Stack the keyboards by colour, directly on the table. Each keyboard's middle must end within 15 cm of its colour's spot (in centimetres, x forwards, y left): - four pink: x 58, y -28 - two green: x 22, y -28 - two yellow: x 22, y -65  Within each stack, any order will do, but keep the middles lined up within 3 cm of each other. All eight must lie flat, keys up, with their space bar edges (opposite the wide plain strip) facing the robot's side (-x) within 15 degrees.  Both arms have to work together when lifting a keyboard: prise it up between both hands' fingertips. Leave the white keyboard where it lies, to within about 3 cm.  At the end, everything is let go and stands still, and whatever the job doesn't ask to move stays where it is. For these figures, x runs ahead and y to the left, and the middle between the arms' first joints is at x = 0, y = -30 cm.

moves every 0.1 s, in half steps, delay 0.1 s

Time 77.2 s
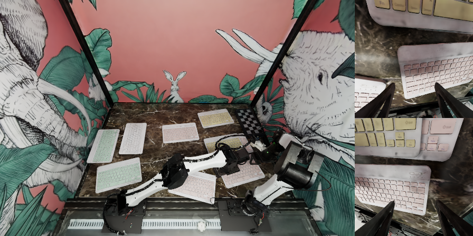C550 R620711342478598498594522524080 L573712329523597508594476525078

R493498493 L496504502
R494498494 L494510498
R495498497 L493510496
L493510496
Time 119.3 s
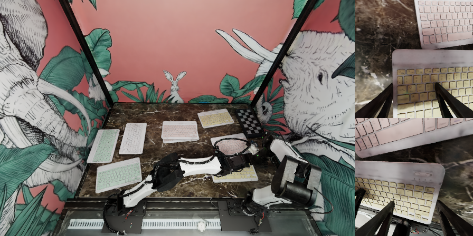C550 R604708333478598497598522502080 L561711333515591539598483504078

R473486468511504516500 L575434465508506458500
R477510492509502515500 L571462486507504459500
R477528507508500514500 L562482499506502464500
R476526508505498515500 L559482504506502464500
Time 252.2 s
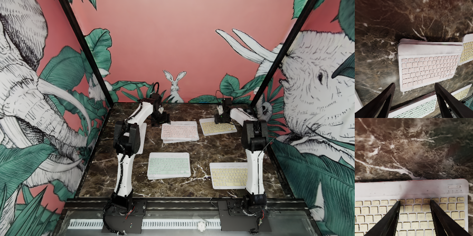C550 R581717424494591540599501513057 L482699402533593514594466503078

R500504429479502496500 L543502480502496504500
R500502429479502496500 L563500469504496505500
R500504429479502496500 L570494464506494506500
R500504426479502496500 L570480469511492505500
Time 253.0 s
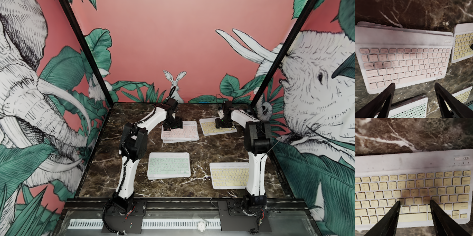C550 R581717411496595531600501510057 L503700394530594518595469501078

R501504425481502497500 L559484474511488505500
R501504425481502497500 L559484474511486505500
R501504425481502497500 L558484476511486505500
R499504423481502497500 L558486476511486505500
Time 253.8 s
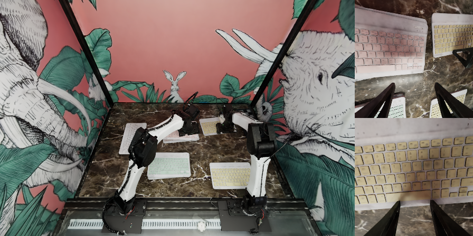C550 R581717400497597522600501508057 L527697384526592528596472503078

R503476495500498500500 L558528480505486510500
R508460488498498503500 L554534478504486512500
R528452468492498509507 L547532478504486512500
R543444454489498514507 L541530481505488510500
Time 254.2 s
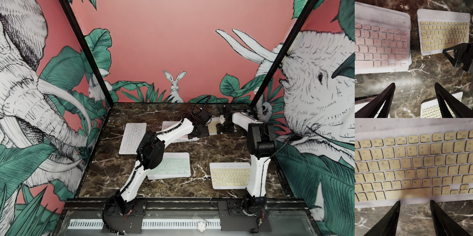C550 R581717397497598518600501508058 L539698380525592532596473504078

R552434455492498516500 L532528487505488510500
R556434453494496520509 L525532490505488510500
R547440452496494521509 L520536494504490509500
R537452453497492519505 L514538492502492511500
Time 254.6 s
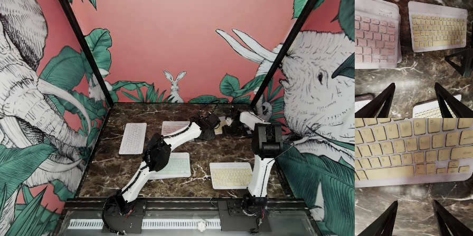C550 R590715389491599506599508505070 L547700377523591535596474506078

R529460459498492518500 L509534494502492511500
R519462470500492514500 L505528496504492509500
R515460481504492512505 L502532497502494508500
R513462487507494512505 L501534498502494508500
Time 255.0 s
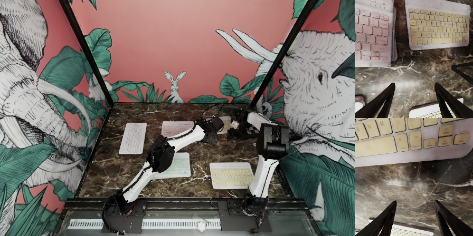C550 R596714381484599497599516505073 L551703375521591536597475507078

R511464490508494510500 L503538499502494508500
R512466493509496508500 L502538501503496507500
R509466494509496508500 L504534500503496507500
R509468494510496506500 L503532502504496505500
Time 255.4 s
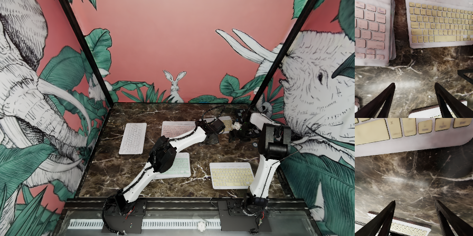C550 R598714378481598493598519506077 L552706375519591536597476508078

R510468495510498506500 L502536501503496507500
R509468496510498506500 L500536500503496507500
R505466503513498506500 L497532501503496507500
R502464508514498504500 L494528501503496507500
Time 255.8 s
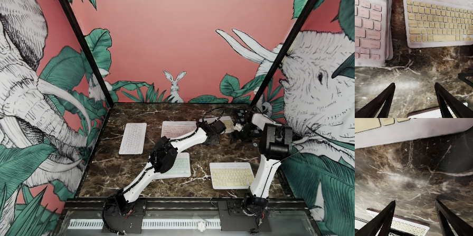C550 R600715376479597491598521506077 L553707375520591537597476508078

R499466509514498504500 L493528500500496507500
R499466509514498504500 L490528501500496507500
R501466510514498504500 L488530500499496509500
R501468510513500501500 L491526499500498507500
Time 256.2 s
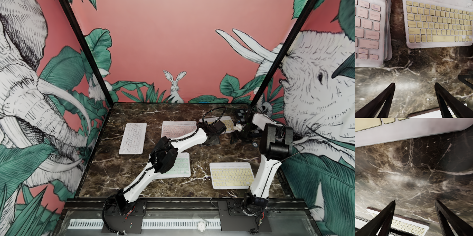C550 R600714375478597492597522506077 L553708375519590538597476509078

R501476510511500502500 L492520497500498507500
R498490506 L495510497
hold
R501506503
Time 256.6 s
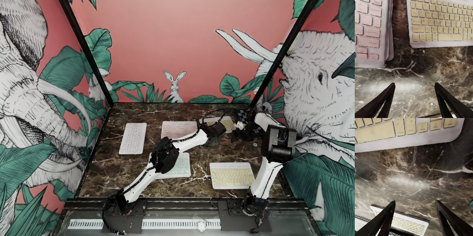C550 R600710376477597497597523508077 L553711375516591538597479510078

R503506502
R502504504
R502504504
R501504503
R501504503
R500504500
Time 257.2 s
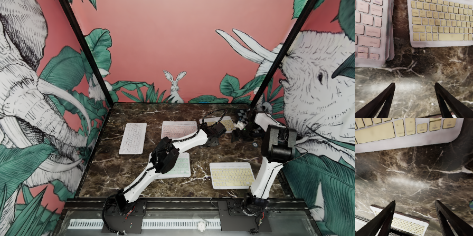C550 R600710377477597497597523508077 L552711374516591538597479510078

hold
R500504500
R490494522505500496500 L495492497500506500500
R481486545512500496500 L488484492500510500500
R473482573520500491493 L480478487499514502500
R465482592525500490493 L480458483502518501500
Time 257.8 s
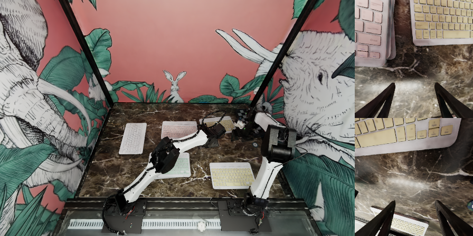C550 R599709379478597500597522509075 L550714373513592536598483509078

R461486598528500489500 L488430485505522496500
R476494570520502491500 L499424494506518490500
R482498574520504491500 L502428494506518490500
R482498581523506491500 L496440491504518490500
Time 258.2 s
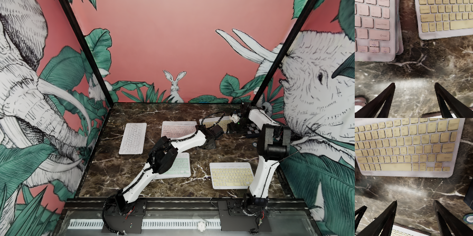C550 R593707391480597511597518513070 L547712371512593535599486502078

R474498597526504488500 L487448487502520494500
R464500605529504488491 L489448488502518494500
R464502608531504489491 L494444494503516492500
R467504607534504488495 L497444498504514490500
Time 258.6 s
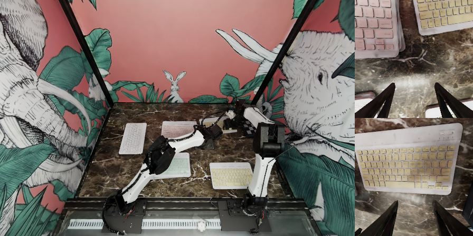C550 R589707402483596521598514515064 L545710368513593534599488496078

R482502581525506490500 L497452501504512490500
R484500577524506492500 L497458501503508492500
R485496576524506492500 L501460506504506490500
R481496578524506492500 L503460507504504490500
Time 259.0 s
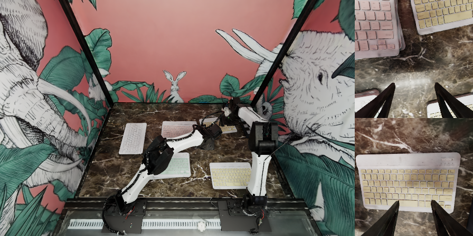C550 R585709412487594530598509516062 L544708367514593533599488492078

R479498570521504492500 L501460506504504490500
R481498559519504493500 L501460506504504490500
R486496552518504495494 L504462505504504490500
R492494547516504494494 L504474505503502492500
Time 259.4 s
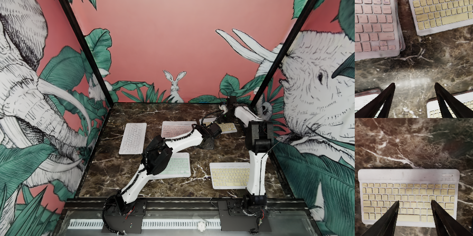C550 R582710419488592537598506517060 L544705367516593534599487491078

R490492546515504495500 L503490502
R489494543515504495500 L501506498
R488494542515504495500 L499510497
R489496540515504495500 L498510499
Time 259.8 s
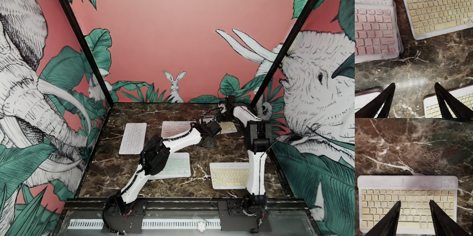C550 R581710423490591540598504517056 L544702368519592535598483490078

R490494538512504496500 L498508499
R493492533511504498500 L498508499
R493492529511504498500 L500506500
R495494523508504498500 L500506500
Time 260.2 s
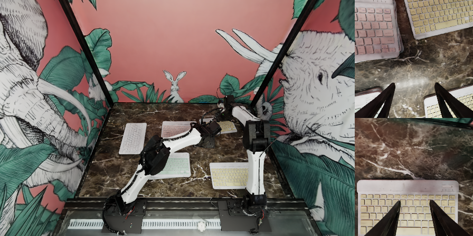C550 R581711425490590542599503517056 L544702368519592534598484490078

R496494521508504498500 L500504500
R494494520508504498500 L500504500
R494494520508504498500 L500504500
R495496518507502497500 L500504500
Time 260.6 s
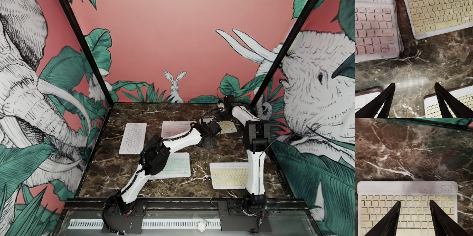C550 R580710426491590543599502516056 L544702368519592534598484490078

R496496514 L500504500
R499498509 L500504500
L500504500
L500504500
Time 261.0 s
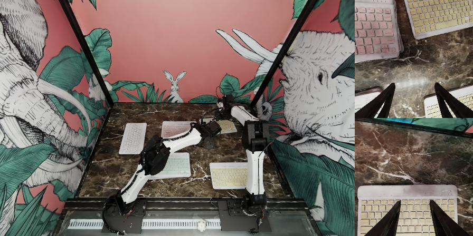C550 R580710428492589546599501516056 L544702368519592534598484490078

L500504500
hold
R499502502497500501500
R498506503
R498508506
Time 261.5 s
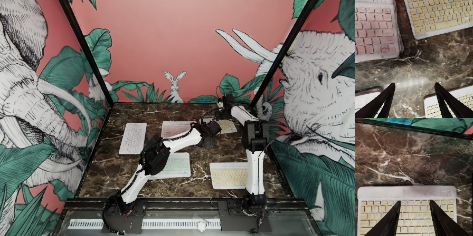C550 R580710429492588546599500516056 L544702368519592534598484490078

R498510503493500500500
R497510505493500500500
R497510505493500500500
R496510502493500500500
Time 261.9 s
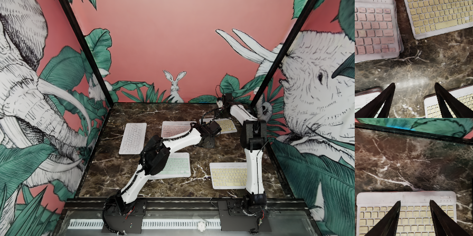C550 R580710432492588547599501515056 L544702368519592534598484490078

R497512501493500500500
R494510501493500500500
R494510501493500500500
R493510503493500500500
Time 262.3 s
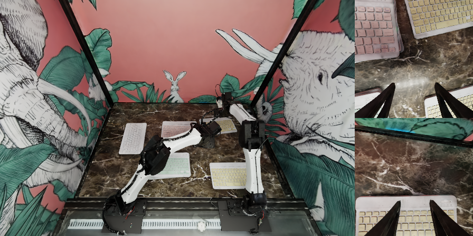C550 R579710435492588547599501515056 L544703368518592534598484490078

R494512501493500500500
R497512501493500500500
R497514501491500499500
R496512502491500499500
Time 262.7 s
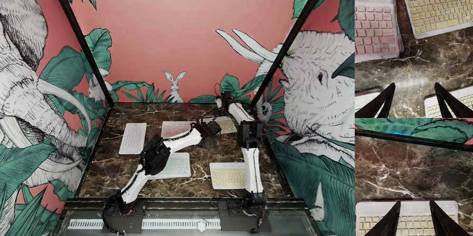C550 R579711437492588547599501515056 L544703368518592534598484490078

R496512502491500499500
R495510504496500500500
R495508508497500501500
R496514510500500500500
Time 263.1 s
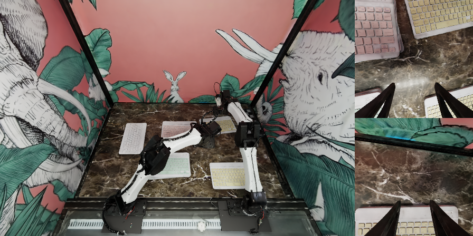C550 R578711441492588547599501515056 L544703368518592534598484490078

R497520508502500501500
R498530496
R498536492
R499532490497500501500
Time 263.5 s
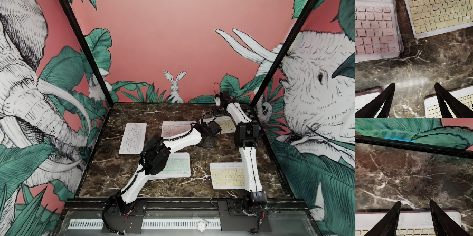C550 R578714442492587548599501515056 L544703368518592534598484490078

R499514494
R498500496502498501500
R498502492
R498508485497498501500
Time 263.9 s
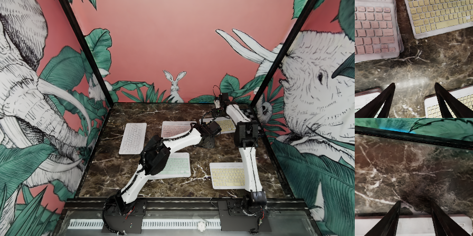C550 R578718441492588547599501515056 L544703368518592534598484490078

R499508483
R500508481
R500508481494498498500
R500508481493500500500
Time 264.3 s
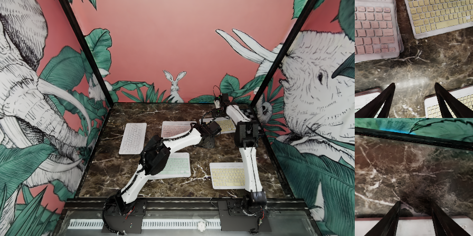C550 R578718442492587548599501515056 L544703368518592534598484490078

R501508479493500500500
R500508478493498500500
R501506479493498500500
R501508479491498499500
R500506481491500499500
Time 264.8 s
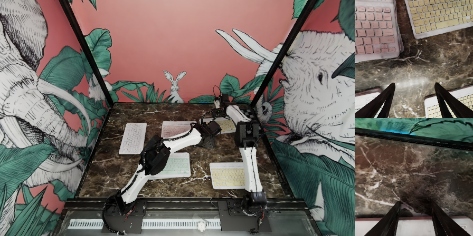C550 R578718442492587549599501515056 L544703368518592534598484490078

R500506481491500499500
R501506484494500498500
R500506486494498498500
R499506490
